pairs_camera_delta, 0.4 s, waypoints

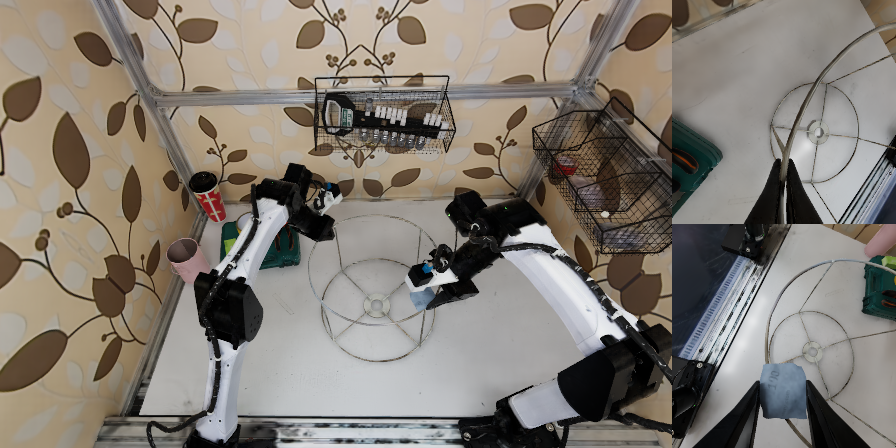R 185 147 695, -52 65 55, -36 -75 55, 44. L -17 30 886, 53 39 76, 71 29 -64, 4. Camera 879, -4 -66 -75

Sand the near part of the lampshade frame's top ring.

R: position x=+1 y=+7 z=-11 rotation rx=-0.3 ry=-1.7 rz=+0.2 grip=-44 | L: position x=-1 y=-1 z=-1 rotation rx=+0.4 ry=+0.1 rz=+0.0 grip=-4
